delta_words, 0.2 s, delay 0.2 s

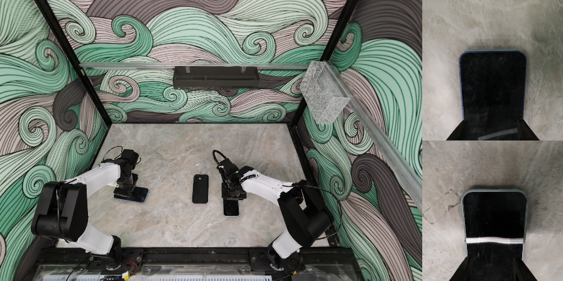R 93 834 384, -5 98 20, 100 5 -1, 40. L -374 831 407, -25 96 12, 15 -8 98, 47. Camera 883, 0 76 65, 100 0 0

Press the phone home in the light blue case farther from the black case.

R right 2 up 4 near 3 tipaway 0 close 1 L up 2 away 3 tipaway 2 close 7
